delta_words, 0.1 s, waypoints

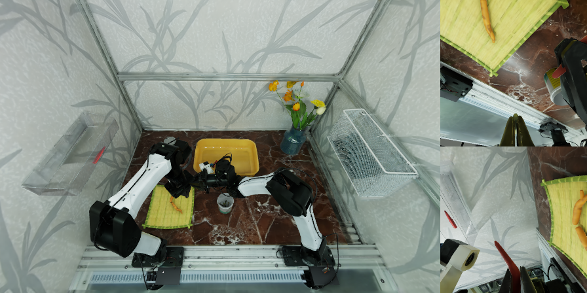R -138 718 394, -99 14 -1, 14 97 -21, 8. L -135 682 319, 18 97 -14, 73 -3 68, 2. Camera 868, 0 76 64, 100 0 0

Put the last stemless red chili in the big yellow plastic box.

R right 5 up 3 away 11 tipaway 0 close 3 L left 2 down 1 away 2 tipleft 1 close 2
